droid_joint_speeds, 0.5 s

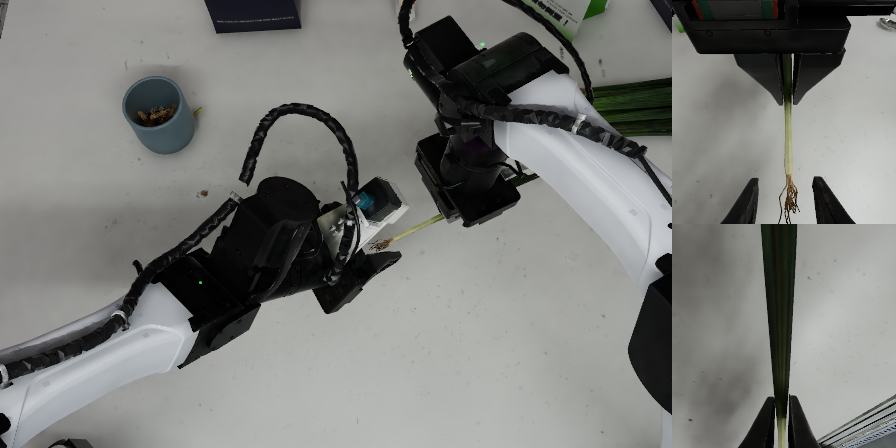R joints 32 117 103 -75 -8 93, 319 -73 110, -9 11 -99, -87 -50 2, 6. L joints -42 85 42 5 14 11, 276 6 116, 41 -69 -60, -86 -51 1, 40. Camera 12 -1 876, 35 7 -93, 4 -100 -6

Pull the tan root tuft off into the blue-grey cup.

[0.00, 0.00, 0.00, 0.00, 0.00, 0.00, 0.95, -0.01, 0.00, 0.00, -0.02, -0.01, 0.01, 0.89]
